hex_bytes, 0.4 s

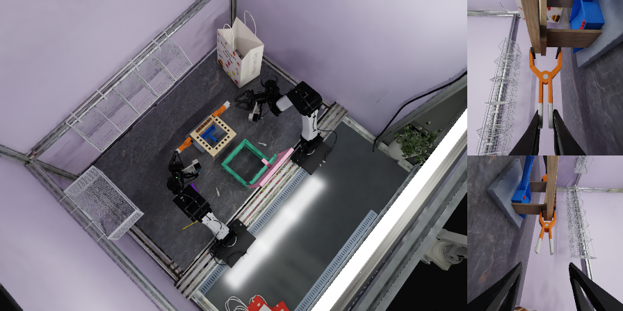R 23 1378 656, -98 8 -17, -8 -100 -3, 66. L -269 1395 394, -10 2 100, 2 100 -2, 17. Camera 1498, 0 96 27, 100 0 0

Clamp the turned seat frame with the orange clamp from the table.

8008008008008008004528048067FD7F67FC804FFF
